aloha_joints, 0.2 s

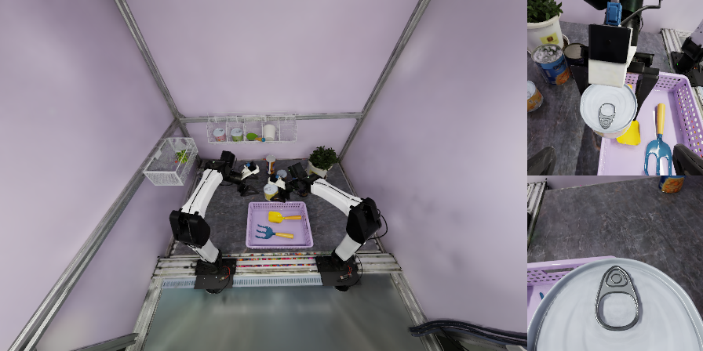R joints 30 98 79 -35 -44 -38, 311 9 190, 3 81 -59, 99 -10 -8, 74. L joints -13 95 95 -70 56 60, 309 93 278, 0 -85 -53, -99 -6 10, 88. Camera -121 59 877, 63 -1 -77, -2 -100 -1
[-0.226, 1.658, 1.656, -1.214, 0.975, 1.043, 1.00, 0.529, 1.719, 1.375, -0.603, -0.762, -0.657, 0.84]

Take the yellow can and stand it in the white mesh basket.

[-0.231, 1.638, 1.674, -1.211, 1.035, 1.102, 1.00, 0.522, 1.673, 1.360, -0.552, -0.867, -0.714, 0.67]
